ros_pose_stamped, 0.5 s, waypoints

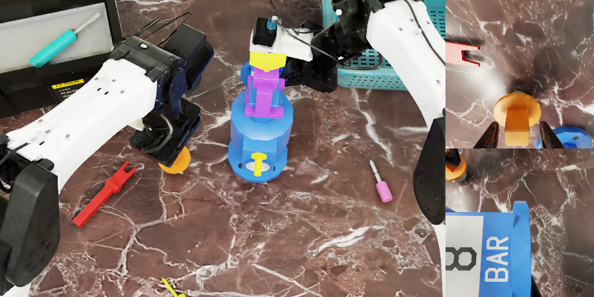R 468 -93 97, 4 56 -83, 100 -9 -2, 9. L 362 90 59, 1 -1 -100, 86 -51 1, 43. Camera 7 -2 857, 41 1 -91, 0 -100 -1
right_pose: {position: {x: 0.4681, y: -0.0932, z: 0.0974}, orientation: {x: -0.710, y: -0.641, z: -0.209, w: 0.204}}
right_gripper: {position: 0.0089}
left_pose: {position: {x: 0.3620, y: 0.0899, z: 0.0586}, orientation: {x: 0.868, y: 0.497, z: 0.001, w: 0.006}}
left_gripper: {position: 0.0427}

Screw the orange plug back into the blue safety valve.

right_pose: {position: {x: 0.4696, y: -0.0968, z: 0.0971}, orientation: {x: -0.713, y: -0.639, z: -0.207, w: 0.203}}
right_gripper: {position: 0.0000}
left_pose: {position: {x: 0.3617, y: 0.0897, z: 0.0520}, orientation: {x: 0.868, y: 0.496, z: 0.001, w: 0.003}}
left_gripper: {position: 0.0438}
